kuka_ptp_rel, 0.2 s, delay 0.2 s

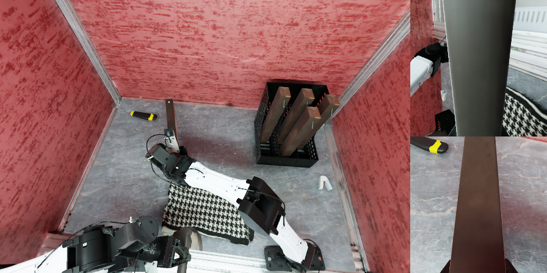R joints 58 131 110 -29 35 34, 384 135 131, 77 13 -63, 19 -98 3, 35. L joints -71 40 42 -46 24 103, 7 69 213, -17 -76 -63, 1 64 -77, 28. Camera 6 5 853, 52 0 -85, -1 -100 -1

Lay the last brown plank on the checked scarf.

R: PTP_REL {A1 -2.01, A2 -6.46, A3 -10.54, A4 4.36, A5 -9.55, A6 -7.46}
R: GRIP(0.0)
L: GRIP(0.0)
